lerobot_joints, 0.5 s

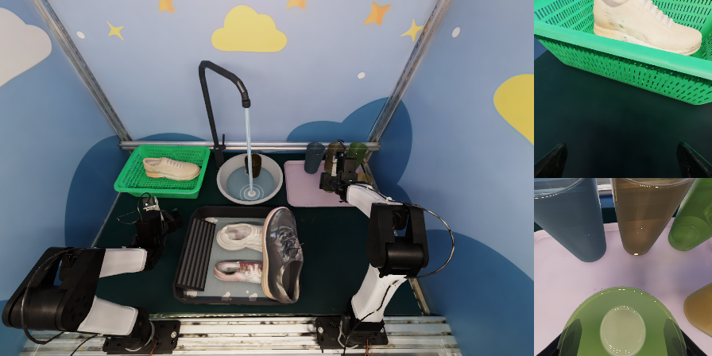R joints -2 108 70 -7 3 3, 501 -332 97, 71 -8 -70, -11 -99 0, 72. L joints -3 89 21 37 -18 -11, 365 335 57, 84 26 -47, 30 -95 2, 96. Camera -59 -40 794, 63 -3 -77, -2 -100 2
{"right_j1.pos": -1.6, "right_j2.pos": 108.0, "right_j3.pos": 69.5, "right_j4.pos": -6.8, "right_j5.pos": 3.0, "right_j6.pos": 2.7, "right_grip.pos": 75, "left_j1.pos": -3.1, "left_j2.pos": 89.2, "left_j3.pos": 21.0, "left_j4.pos": 37.4, "left_j5.pos": -17.6, "left_j6.pos": -11.3, "left_grip.pos": 100}

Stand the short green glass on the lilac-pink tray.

{"right_j1.pos": -3.0, "right_j2.pos": 110.7, "right_j3.pos": 66.7, "right_j4.pos": -0.2, "right_j5.pos": 3.1, "right_j6.pos": 2.7, "right_grip.pos": 70, "left_j1.pos": -3.1, "left_j2.pos": 89.2, "left_j3.pos": 21.0, "left_j4.pos": 37.4, "left_j5.pos": -17.6, "left_j6.pos": -11.3, "left_grip.pos": 100}
